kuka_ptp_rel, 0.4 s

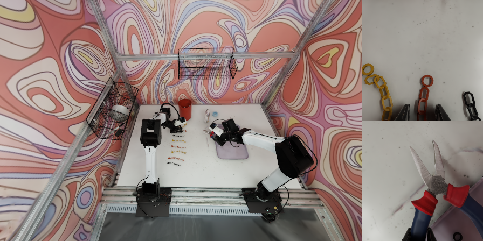R joints 29 94 54 -16 -11 -17, 333 -86 69, 39 43 -81, 74 -67 0, 16. L joints -4 133 96 -44 44 77, 452 150 14, 5 -70 -71, -100 -9 1, 27. Camera -154 115 880, 63 3 -78, 0 -100 -4

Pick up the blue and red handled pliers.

R: PTP_REL {A1 -5.94, A2 -9.22, A3 -8.88, A4 -1.83, A5 -1.06, A6 -1.81}
R: GRIP(1.3)
L: PTP_REL {A1 -0.08, A2 -2.27, A3 -0.12, A4 0.47, A5 -0.13, A6 -0.05}
L: GRIP(27.0)
